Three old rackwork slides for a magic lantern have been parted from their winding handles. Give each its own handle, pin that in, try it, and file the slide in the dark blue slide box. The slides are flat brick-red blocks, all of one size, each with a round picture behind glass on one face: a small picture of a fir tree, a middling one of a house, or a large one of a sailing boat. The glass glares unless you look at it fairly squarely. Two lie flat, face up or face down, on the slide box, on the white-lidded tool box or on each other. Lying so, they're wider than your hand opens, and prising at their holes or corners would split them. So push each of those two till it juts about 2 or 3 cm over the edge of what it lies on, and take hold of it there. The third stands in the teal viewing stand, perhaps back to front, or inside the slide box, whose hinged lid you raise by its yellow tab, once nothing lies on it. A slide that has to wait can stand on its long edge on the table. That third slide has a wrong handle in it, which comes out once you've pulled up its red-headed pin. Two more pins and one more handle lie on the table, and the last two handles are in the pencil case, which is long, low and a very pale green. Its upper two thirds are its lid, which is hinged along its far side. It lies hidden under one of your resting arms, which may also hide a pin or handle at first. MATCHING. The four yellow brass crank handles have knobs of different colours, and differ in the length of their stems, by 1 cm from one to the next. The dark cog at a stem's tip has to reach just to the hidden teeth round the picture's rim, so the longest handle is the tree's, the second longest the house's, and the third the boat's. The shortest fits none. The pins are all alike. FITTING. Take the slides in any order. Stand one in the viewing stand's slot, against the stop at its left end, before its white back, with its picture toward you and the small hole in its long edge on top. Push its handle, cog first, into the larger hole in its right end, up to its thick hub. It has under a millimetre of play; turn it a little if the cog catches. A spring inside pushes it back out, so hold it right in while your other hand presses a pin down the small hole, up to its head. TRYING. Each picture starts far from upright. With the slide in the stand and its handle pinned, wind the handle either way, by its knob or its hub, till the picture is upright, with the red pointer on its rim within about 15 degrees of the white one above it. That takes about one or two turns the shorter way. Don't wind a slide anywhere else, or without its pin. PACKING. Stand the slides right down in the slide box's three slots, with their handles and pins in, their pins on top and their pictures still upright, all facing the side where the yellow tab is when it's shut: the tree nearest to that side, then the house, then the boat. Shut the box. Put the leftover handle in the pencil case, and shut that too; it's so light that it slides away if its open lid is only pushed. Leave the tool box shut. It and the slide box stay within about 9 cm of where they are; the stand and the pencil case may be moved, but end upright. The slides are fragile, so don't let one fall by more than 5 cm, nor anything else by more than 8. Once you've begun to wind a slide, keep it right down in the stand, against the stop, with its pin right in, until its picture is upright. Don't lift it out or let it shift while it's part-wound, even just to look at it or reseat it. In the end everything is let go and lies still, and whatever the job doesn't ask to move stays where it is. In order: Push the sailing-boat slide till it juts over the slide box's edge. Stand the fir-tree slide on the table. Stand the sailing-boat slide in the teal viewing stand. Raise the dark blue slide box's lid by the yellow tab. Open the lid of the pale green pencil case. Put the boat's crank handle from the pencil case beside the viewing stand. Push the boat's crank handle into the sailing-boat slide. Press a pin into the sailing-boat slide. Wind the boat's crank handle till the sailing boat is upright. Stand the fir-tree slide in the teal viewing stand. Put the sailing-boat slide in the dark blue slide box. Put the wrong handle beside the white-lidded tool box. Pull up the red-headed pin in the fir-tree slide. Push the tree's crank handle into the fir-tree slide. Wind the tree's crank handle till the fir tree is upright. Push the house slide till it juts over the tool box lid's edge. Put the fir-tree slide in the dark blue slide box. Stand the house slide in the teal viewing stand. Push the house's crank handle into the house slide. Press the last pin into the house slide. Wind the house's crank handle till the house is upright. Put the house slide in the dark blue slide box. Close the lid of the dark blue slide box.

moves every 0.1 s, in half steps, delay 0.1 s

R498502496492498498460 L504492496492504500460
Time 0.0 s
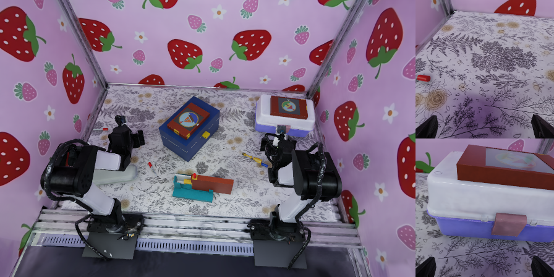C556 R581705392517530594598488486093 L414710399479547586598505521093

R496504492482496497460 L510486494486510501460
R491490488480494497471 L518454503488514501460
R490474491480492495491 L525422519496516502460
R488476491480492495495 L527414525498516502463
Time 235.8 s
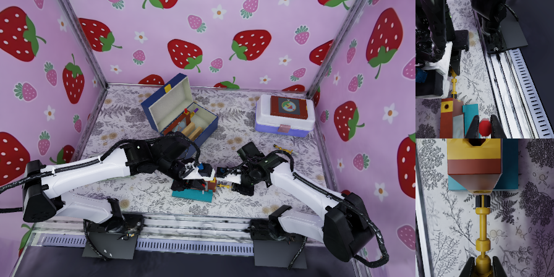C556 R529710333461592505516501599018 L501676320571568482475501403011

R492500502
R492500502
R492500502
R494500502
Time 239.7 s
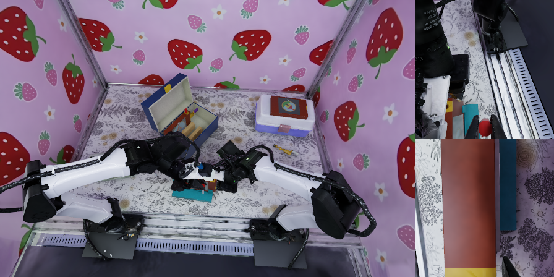C556 R514711336461592505516501599036 L501676320571568482475501403011

R539454486494498498508
R540444492492498500508
R539454488478496499505
R543468480462490500500
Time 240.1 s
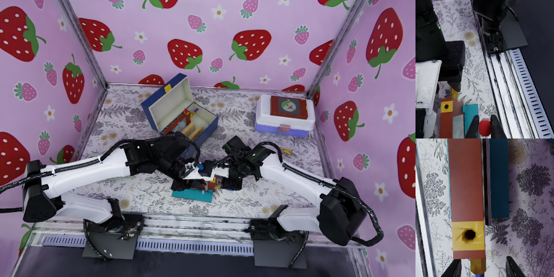C556 R518703337461592505518502598044 L501676320571568482475501403011

R543482474450490505500
R544494466442490511500
R540498458443492521500
R534498458445496529500
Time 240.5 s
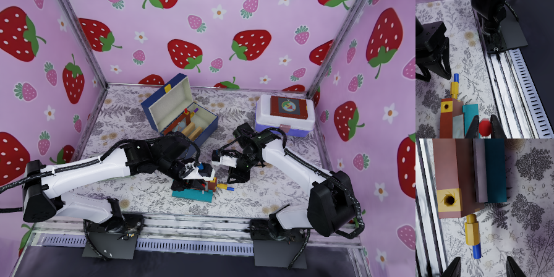C556 R525701339459591489520521596044 L501676320571568482475501403011

R526498461450502537500
R520498465454506542500
R516502467460512546500
R512506463462516548500
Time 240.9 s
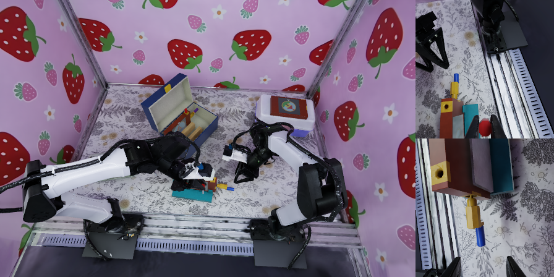C556 R531703339446580474522543588044 L501676320571568482475501403011

R510512463466518550500
R506512470471522552500
R501514472475522551500
R495512476480522549500
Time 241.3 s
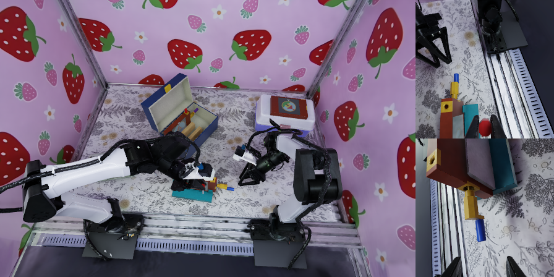C556 R535707338428564472522559577044 L501676320571568482475501403011

R489506481488518541500
R483500485492512534500
R481496485493506528500
R479498483491502524500
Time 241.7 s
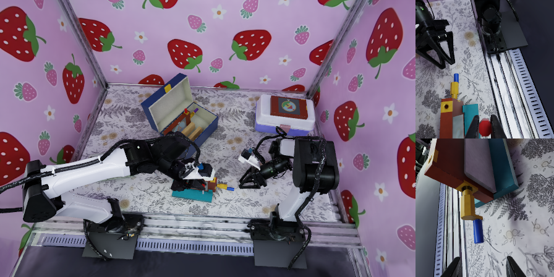C556 R535711337418551475518566573044 L501676320571568482475501403011

R481500479491502522500
R481500477489502521500
R483498477489502519500
R485492479489502515500
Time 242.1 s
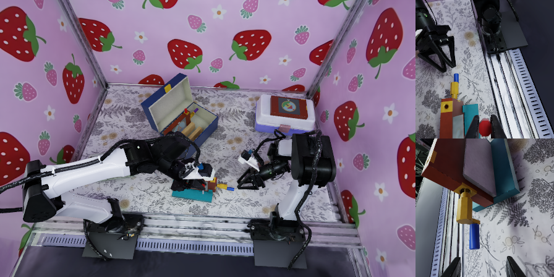C556 R534713337414545475514567573044 L501676320571568482475501403011

R487488479491502512500
R489486479489502511500
R491486476489502511500
R491486476489502511500
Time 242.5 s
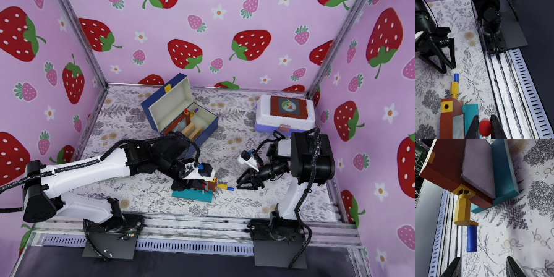C556 R533714337414544475513567573044 L501676320571568482475501403011

R491486476489502511500
R493488478488502509500
R495490484488500505500
R497492490492500502500
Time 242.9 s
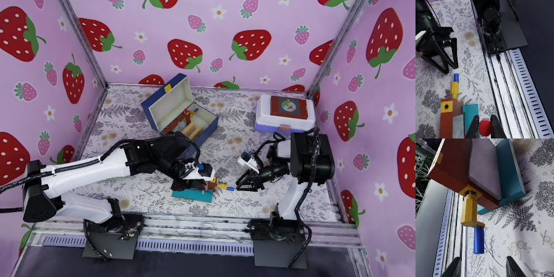C556 R532713335412540475511569571044 L501676320571568482475501403011

R498496494
hold
hold
hold
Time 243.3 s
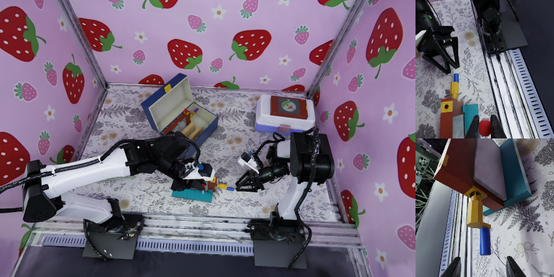C556 R532712334411538474510571570044 L501676320571568482475501403011

hold
R492506500500502500488
R484510501498504498488
R486510505500504498493
R486510509502506498500
